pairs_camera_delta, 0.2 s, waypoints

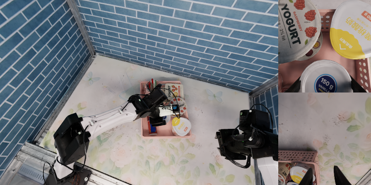R 334 213 538, 3 35 94, 2 94 -35, 36. L 128 129 682, 58 37 73, 2 88 -47, 69. Camera 752, 0 -47 -88

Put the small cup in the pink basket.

R: position x=+0 y=+0 z=+0 rotation rx=+0.0 ry=+0.0 rz=+0.0 grip=+1 | L: position x=+1 y=+16 z=+26 rotation rx=-0.9 ry=-1.2 rz=+0.1 grip=-40
